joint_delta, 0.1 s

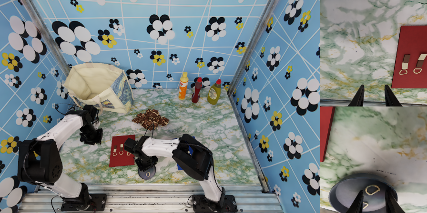R joints 62 117 78 -53 0 30, 171 14 18, -1 -3 -100, 53 -85 1, 32. L joints -2 92 65 -63 0 -7, 273 296 94, -1 0 -100, 10 -100 0, 31. Camera -120 -60 886, 63 1 -77, 1 -100 -1

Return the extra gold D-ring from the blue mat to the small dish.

R470432481462498488501 L500500500500500500501
